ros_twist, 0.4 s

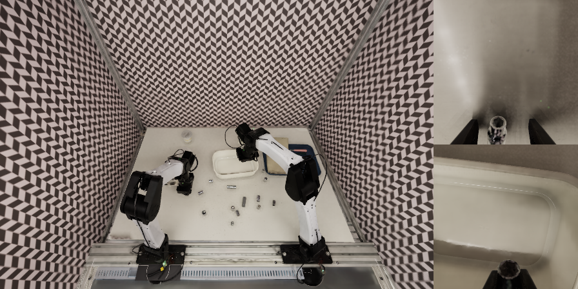R 419 -77 94, 19 9 -98, 25 -97 -4, 16. L 288 222 13, 0 0 -100, 100 -9 0, 45. Camera -111 55 882, 63 1 -78, 0 -100 -2

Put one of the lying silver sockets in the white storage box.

right_twist: {linear: {x: -0.003, y: -0.001, z: -0.138}, angular: {x: 0.00, y: 0.01, z: 0.00}}
right_gripper: {position: 0.000}
left_twist: {linear: {x: -0.006, y: -0.006, z: 0.000}, angular: {x: 0.00, y: 0.01, z: -0.02}}
left_gripper: {position: 0.018}
